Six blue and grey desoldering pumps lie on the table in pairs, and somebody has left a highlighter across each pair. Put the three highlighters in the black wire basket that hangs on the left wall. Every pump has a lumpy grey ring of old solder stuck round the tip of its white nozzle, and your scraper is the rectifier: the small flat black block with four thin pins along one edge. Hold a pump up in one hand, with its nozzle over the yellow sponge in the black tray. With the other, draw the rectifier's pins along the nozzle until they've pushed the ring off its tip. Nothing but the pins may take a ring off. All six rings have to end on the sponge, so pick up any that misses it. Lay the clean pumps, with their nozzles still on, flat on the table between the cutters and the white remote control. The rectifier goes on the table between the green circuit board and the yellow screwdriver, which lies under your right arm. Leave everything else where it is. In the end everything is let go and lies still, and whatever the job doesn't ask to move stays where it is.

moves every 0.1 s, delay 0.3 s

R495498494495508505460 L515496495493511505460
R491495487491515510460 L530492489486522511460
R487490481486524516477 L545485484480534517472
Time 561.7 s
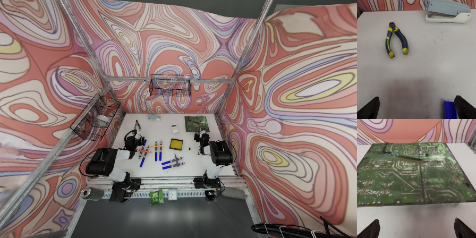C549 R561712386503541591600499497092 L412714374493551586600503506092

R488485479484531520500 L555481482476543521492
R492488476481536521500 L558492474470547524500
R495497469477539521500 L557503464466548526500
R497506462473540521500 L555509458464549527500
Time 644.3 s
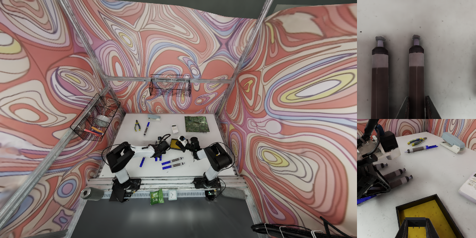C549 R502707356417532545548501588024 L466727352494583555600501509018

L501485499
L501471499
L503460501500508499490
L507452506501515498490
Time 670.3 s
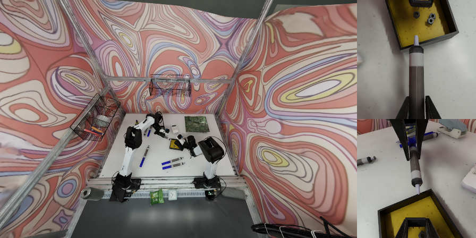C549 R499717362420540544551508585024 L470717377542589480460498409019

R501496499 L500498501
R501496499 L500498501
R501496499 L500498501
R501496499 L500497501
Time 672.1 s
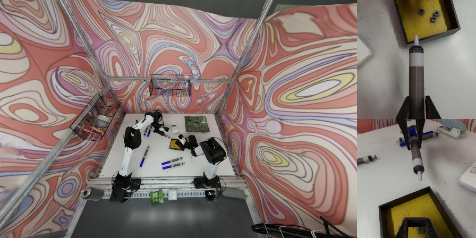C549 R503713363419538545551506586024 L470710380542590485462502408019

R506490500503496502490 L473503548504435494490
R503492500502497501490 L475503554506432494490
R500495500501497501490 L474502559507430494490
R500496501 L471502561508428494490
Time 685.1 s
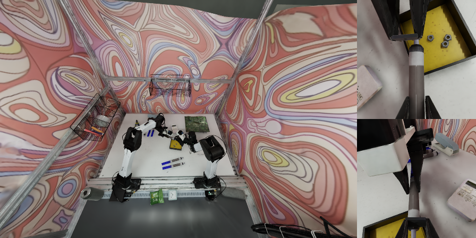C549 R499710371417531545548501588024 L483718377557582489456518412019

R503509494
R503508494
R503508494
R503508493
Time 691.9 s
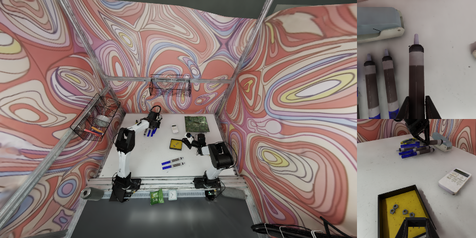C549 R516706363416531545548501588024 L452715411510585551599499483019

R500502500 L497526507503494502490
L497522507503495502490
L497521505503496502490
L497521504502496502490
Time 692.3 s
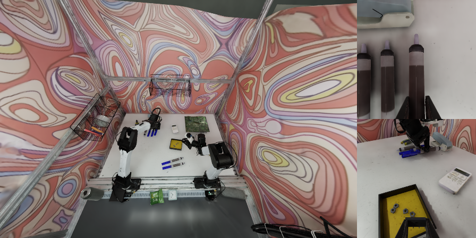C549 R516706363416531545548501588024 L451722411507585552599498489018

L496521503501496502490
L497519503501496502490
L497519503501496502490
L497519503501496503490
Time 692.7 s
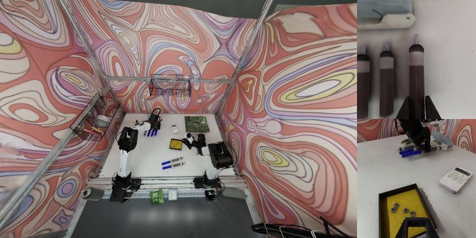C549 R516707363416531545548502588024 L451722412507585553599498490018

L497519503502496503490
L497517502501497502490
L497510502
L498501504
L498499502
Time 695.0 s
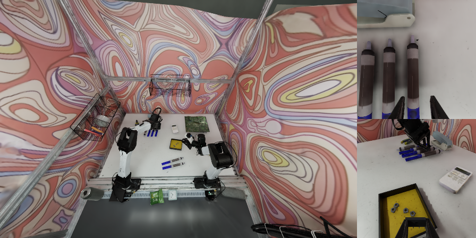C549 R516707363416531545548502588024 L454715406506585553599500489035

L547488435504534497500
L548484437506535496500
L548484435506535495500
L547486434505535495500
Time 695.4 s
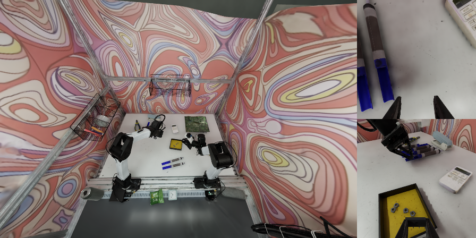C549 R516707363416531545548502588024 L465717381517588545593501463039

L547489433504535495500
L546490432503534495500
L546491430503534495500
L545491429503534495500
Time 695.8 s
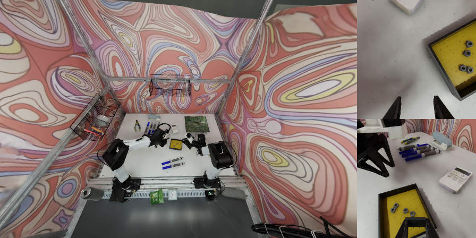C549 R516707363416531545548502588024 L478717358533587538575500434039

L539491437502530495500
L534491446502526495500
L524491462502520496500
L518491473502515496500
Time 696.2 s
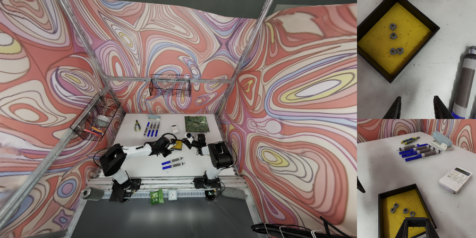C549 R516707363416531545548502588024 L493718333545586523547500412039

L511490485501510496500
L507490491501507496500
L505491494501505496500
L505491495501504496500
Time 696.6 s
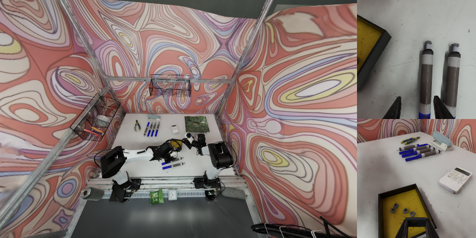C549 R516707363416531545548502588024 L497718326548586518536500407039

L505491495501504496500
L505491495501504496500
L504491496501504497500
L503493497500503497500
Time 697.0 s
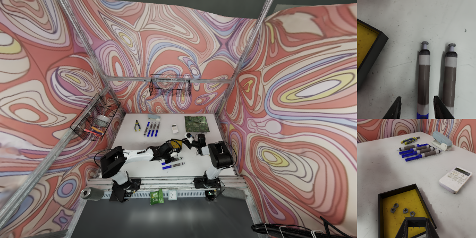C549 R516707363416531545548502588024 L497718326548586518536500407039

L502497498
hold
hold
hold
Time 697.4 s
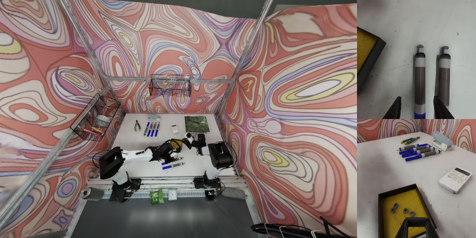C549 R516707363416531545548502588024 L498715325552584517532499405039

hold
L499509500
L500517499
L501526499
L502531499
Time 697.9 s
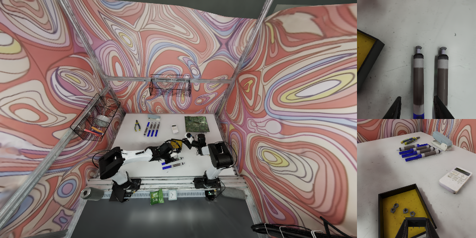C549 R516707363416531545548502588024 L499716325552584517532499405039

L503530500
L503524500
L504515502
L503512502
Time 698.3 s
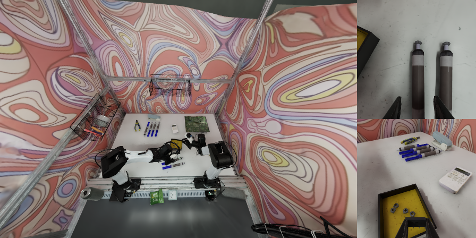C549 R516707363416531545548502588024 L498723324552584516532499405039

L502510501
L500510500
L499509500
L499509499
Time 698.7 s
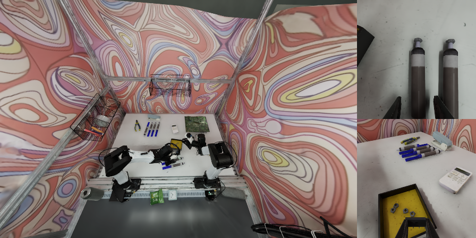C549 R516707363416531545548502588024 L499725324553583517531499405039

L498510499499500503500
L498510499499500503500
L498508499
L499505500
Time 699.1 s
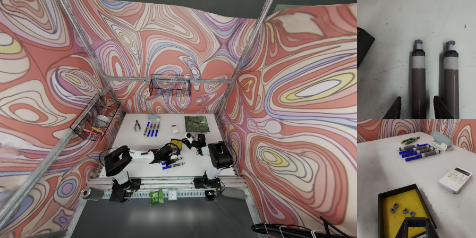C549 R516707363416531545548502588024 L499726324553583517531499405039

L500501500500500501461
L500501501500499500460
L500500501500499500482
L500500501500499500483
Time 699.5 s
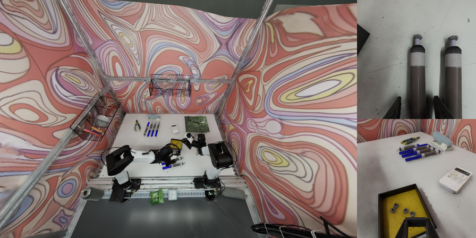C549 R516707363416531545548502588024 L499727324552584516531499405018

L500500501500500500483
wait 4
L500485501
L500471501
L494460509501504500490
L489450518503507499490
L476456535506517498490
L465468545507526498490
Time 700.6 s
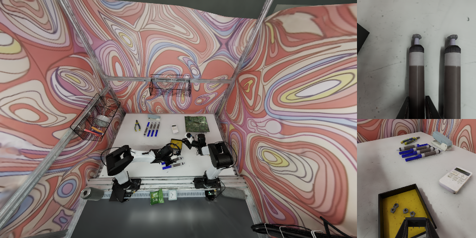C549 R516707363416531545548502588024 L498722325551585515530499405018

L462481546507532499490
L469486541507537499490
L485494533506538498490
L494498528505537498490
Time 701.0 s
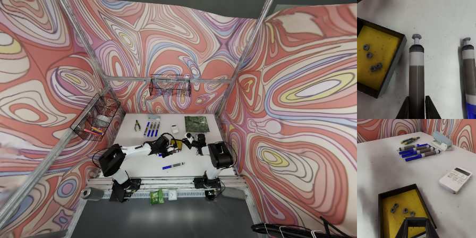C549 R516707363416531545548502588024 L488714342553584515520505402018

L503502523504534497490
L507502523503531496490
R494500501 L509502524503528496490
R488501502 L508502525502526496490
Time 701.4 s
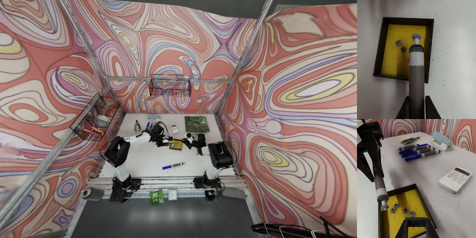C549 R516707363416531545548502588024 L484715359555584504488513402018

R482501504 L507501519501523496490
R477501505 L506500514500520497490
R477499507 L503498503498516497490
R478499508501503499490 L502496498497512497490
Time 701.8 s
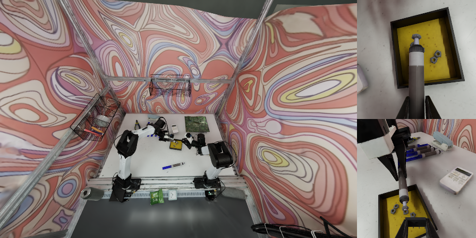C549 R513707363415531544547503588024 L486718371555583498469519407018

R482499509501504499490 L500495492495508497490
R485499508501504499490 L500494490495505497490
R490500507501504500490 L500493490494503496490
R492499506501503500490 L501493490495503496490
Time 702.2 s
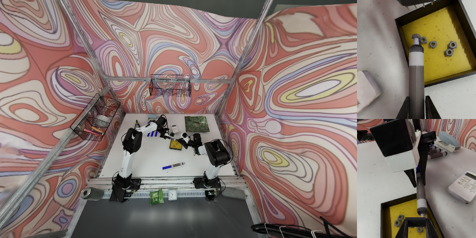C549 R506708364415532542545502589024 L487720375554584494458521412018

R495499505501503500490 L501493491495502496490
R497498504 L501493492495502496490
R498498504 L501493493495501497490
R499498503 L501494495497501498490
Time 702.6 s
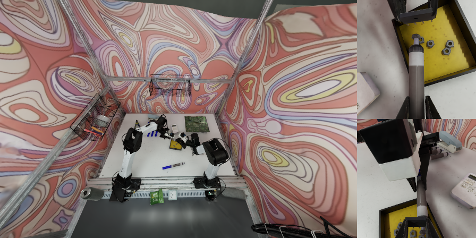C549 R503708365416532543546502589024 L487719374555583492456520412018

R498498503 L501497497
R498498502 L500500498
R498498502
R499498502
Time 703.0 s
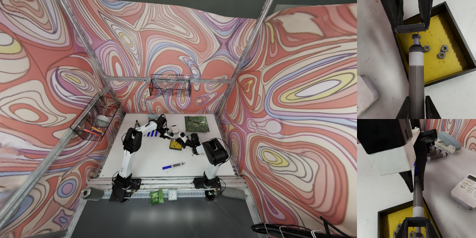C549 R503708365416532544547502588024 L487718372557582488456518412018

hold
hold
hold
hold
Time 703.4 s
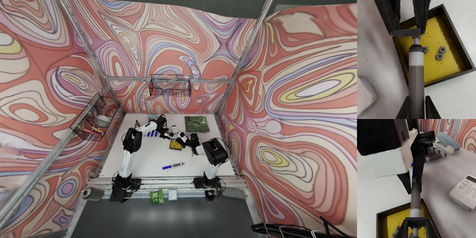C549 R503708366417532545548501588024 L487718372557582488456518412018

hold
R501504498
R502507497
R502511496
R503514495
R503514494
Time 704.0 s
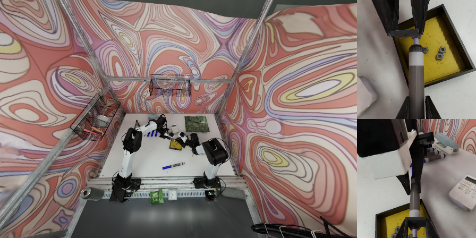C549 R502708366417531546548501588024 L487718372557582488456518412018

R504513493
R504510493
R504509494
R504508494
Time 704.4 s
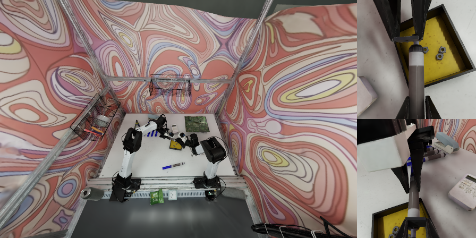C549 R502710366417531546548500588024 L487718372557582488456518412018

R504508493
R504508493
R504508493
R503507494
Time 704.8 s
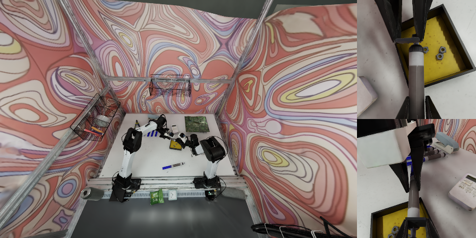C549 R502710366417530546548500588024 L487718372557582488456518412018

R501504497
R500502498
hold
hold
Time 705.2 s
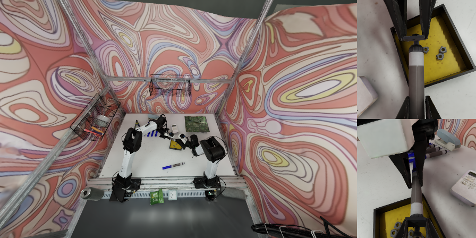C549 R503712365417532545548501588024 L487718372557581488456518412018

R501500498 L498499501
R503500497499500500490 L496498503501499501490
R504500497498500499490 L494497504501498502490
R505499497 L492496506501497503490
R506498497497501499490 L491495507501497503490
R508498496496502499490 L489495509502496504490
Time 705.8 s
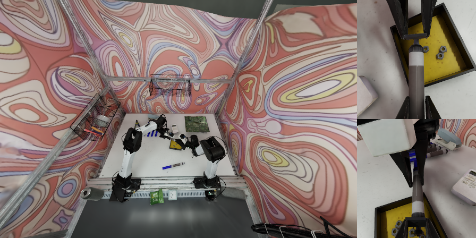C549 R503712364416531545548502588024 L487718372556582489456518412018

R509500495495502498490 L486496510502496505490
R510502494495502498490 L483497511503495506490
R510503494494502497490 L480497513503494507490
R511505494494502497490 L477498515504494508490
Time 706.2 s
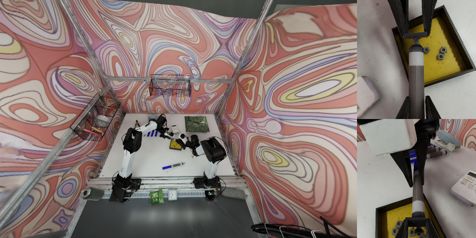C549 R504711364416531545548501588024 L487717372557581488455518412018

R512506494493502497490 L475497517504493509490
R513507494493502497490 L472498519505492510490
R514508493492503497490 L469499521506491511490
R514510493492503496490 L467499522506491511490
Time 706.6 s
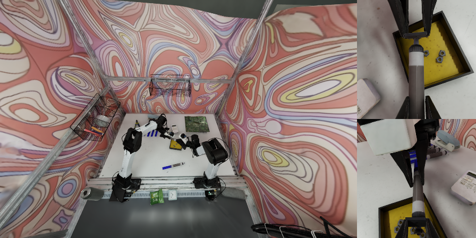C549 R504709363416531545548502588024 L488715372557581487455518412018

R513509493493503497490 L468498521505491511490
R507501496496502498490 L482492511503494506490
R504498498 L493491502502497504490
R503496499 L497492498
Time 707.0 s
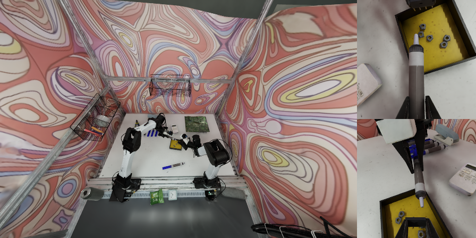C549 R508712362418536545550507586024 L480717378551586495460518410018

R503497500 L498491497
R503497500 L499491496
R503497500 L500490496
R502496500 L500490497
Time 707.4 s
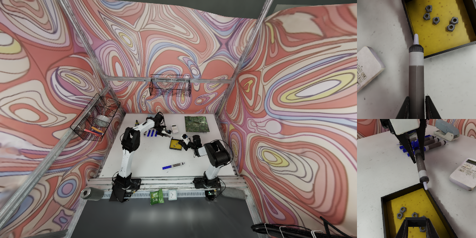C549 R508712361419537544551508586024 L478717380548587497461518410018

R502497500 L500490497
L501490497
L501490498
L502490499
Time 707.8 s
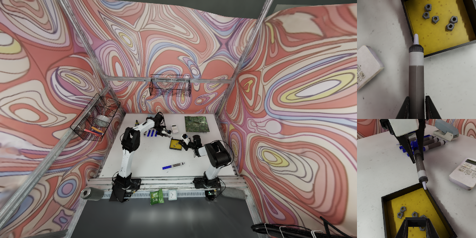C549 R509711361419537545551508586024 L477717380548588496461517410018

L501492500
L500497500
hold
hold
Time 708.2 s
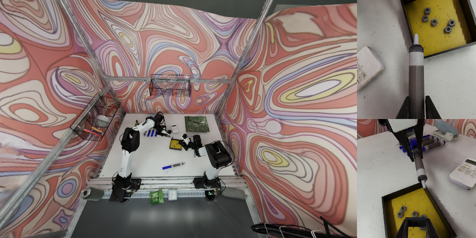C549 R509711361419538545551508586024 L478714379548588497462518409018

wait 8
R504497501502499500490 L495492503
R508494502503498501490 L490483506
R511491503505497502490 L486481514499486498490
R511490501505495503490 L483484522498472496490
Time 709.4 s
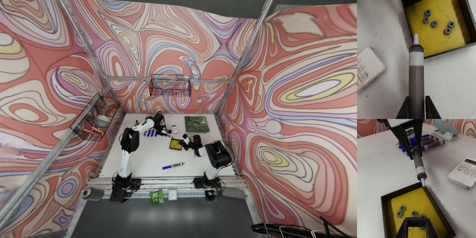C549 R509711361419538545551507585024 L478714379548588497462518409018

R508490498505494503490 L481493529496455494490
R506490497505494503490 L483498536496443492490
R502491496504494502490 L486500544497435491490
R500493496503495502490 L486499550499431490490
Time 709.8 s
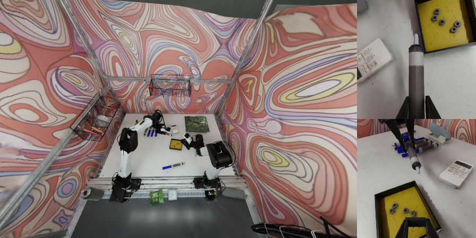C549 R515710364419535548552504585024 L473710382549587505481516403018

R498495496502495502490 L485496554500429490490
R497496496500496502490 L484494555501428489490
R497497497500496501490 L482493555502427489490
R497498497500497501490 L483496552502427490490
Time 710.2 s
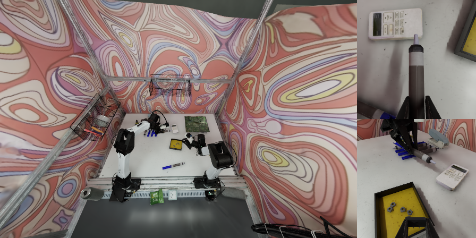C549 R516708364418532547550501586024 L468714391541587528542509409018

R497498497 L484504547501433491490
R497498498 L484513544501439492490
R498498498 L485530530500456495490
R498498499 L486541518500470498490
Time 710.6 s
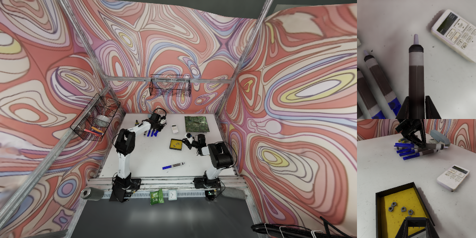C549 R516707363417532546549501587024 L464711406519585550592502461018

R499498500 L490540510501483500490
L495534510503490501490
R499499501 L498526509503494501490
R500498502 L499522509504496501490
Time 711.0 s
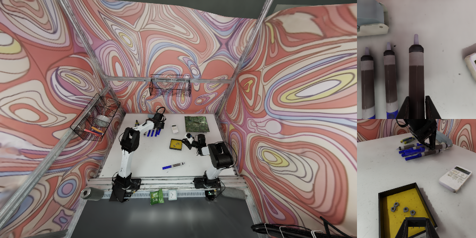C549 R516707362416532545548502588024 L461719410507586551599499488018

R500499502 L499519508503497502490
R500499502 L499518507503498502490
R500499502 L499516507503498502490
L499514506503498502490
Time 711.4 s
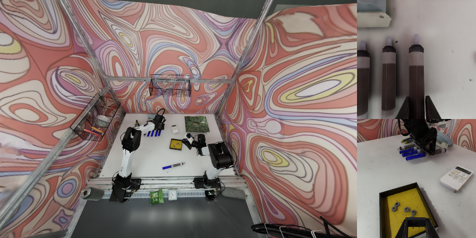C549 R516707362416532545548502588024 L460723411506585552600498491018

L499514505502498503490
L498514505502498503490
L498513505502498503490
L498512504501498502490
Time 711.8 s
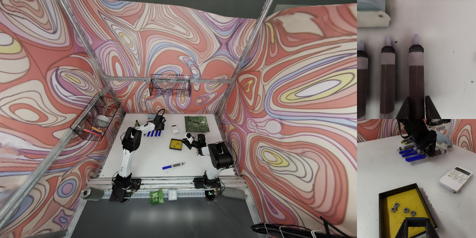C549 R516707363416531545548502588024 L461724411507585552600498491018

L498508503
L499503502
hold
hold
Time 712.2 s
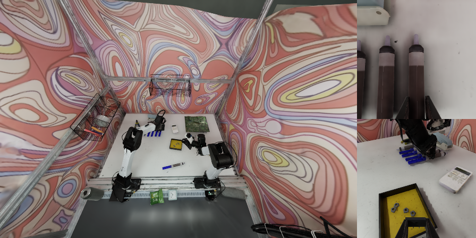C549 R516707363416531545548502588024 L460727412504585553600500493018

hold
hold
hold
L501499500500501500514
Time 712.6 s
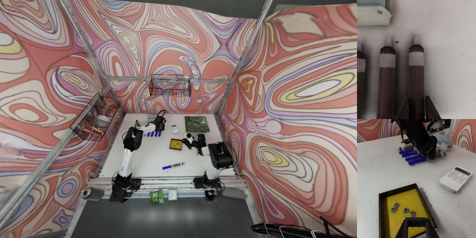C549 R516707363416531545548502588024 L460727412503584554600500493019

L500499500500501500514
L500499500500501500512
hold
L500489499
L500478499
L502466495
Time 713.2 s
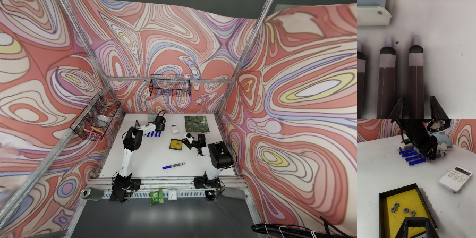C549 R516707363416531545548502588024 L460727413503584554600500493031

L504453493
L510446480501504499500
L515443469502507499500
L523457447502516499509
L527478429500523500509
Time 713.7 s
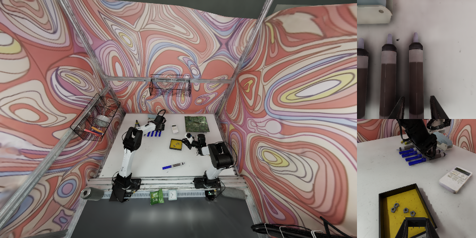C549 R516707363416531545548502588024 L461722410503585552600501492031

L531493420499530500505
L536495423501533498500
L539490427503535496500
L540487429505535495500
